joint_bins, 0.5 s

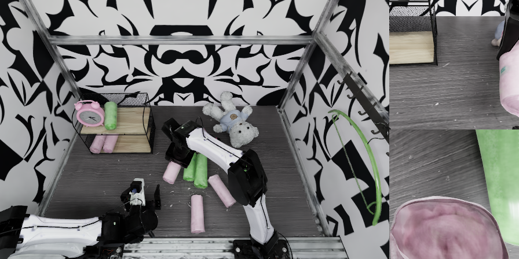R joints 44 119 106 -66 -6 65, 316 15 107, 7 20 -98, -35 -91 -22, 45. L joints -78 61 19 -1 -68 -43, 197 126 130, 96 -9 -26, -8 -100 2, 86. Camera -127 -44 899, 62 -2 -79, -1 -100 2

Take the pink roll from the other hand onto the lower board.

129 129 130 127 129 129 0 119 142 122 193 142 200 254
